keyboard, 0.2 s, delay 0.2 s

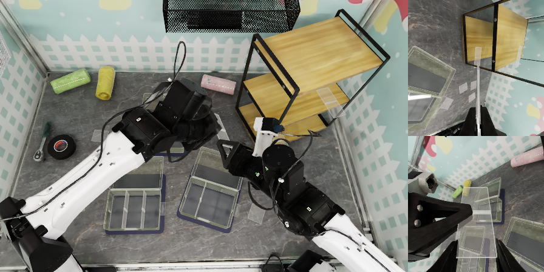R 84 595 294, -55 39 74, 71 69 16, 43. L 54 588 339, 60 69 40, 65 -72 26, 6. Camera 863, 4 88 47, 100 -4 0

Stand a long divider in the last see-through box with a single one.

R> d1 s1 z21 L> x6
